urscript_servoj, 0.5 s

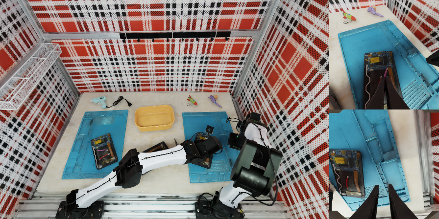R joints -27 91 59 -50 -7 -10, 280 -426 81, 19 3 -98, -29 -95 -8, 19. L joints -71 154 141 -36 -29 -34, 293 -286 83, 65 -37 -66, -46 -89 6, 2. Camera -135 -86 873, 65 2 -76, 1 -100 -2
servoj([-0.4777, 1.5815, 1.0383, -0.8704, -0.1173, -0.1784]) # right
rq_move(199) # right
servoj([-1.2431, 2.6814, 2.4532, -0.6282, -0.5080, -0.5947]) # left
rq_move(249) # left

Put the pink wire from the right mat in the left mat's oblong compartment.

rq_move(195) # right
servoj([-1.2424, 2.7046, 2.4634, -0.6432, -0.5039, -0.5915]) # left
rq_move(255) # left
